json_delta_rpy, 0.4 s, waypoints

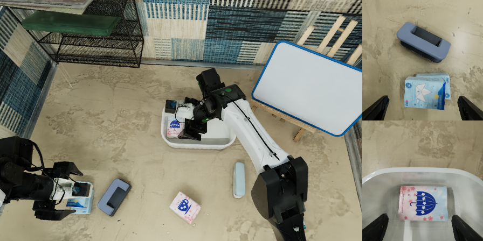R 463 24 52, -3 61 -79, 100 3 -2, 88. L 214 303 98, 7 -37 -93, -100 -2 -7, 91. Camera 145 -3 762, 42 4 -91, 8 -100 -1

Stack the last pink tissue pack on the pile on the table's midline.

{"right": {"position": {"x": 3.2, "y": 14.6, "z": -18.8}, "rotation": {"roll": 0.1, "pitch": -1.3, "yaw": -0.1}}}
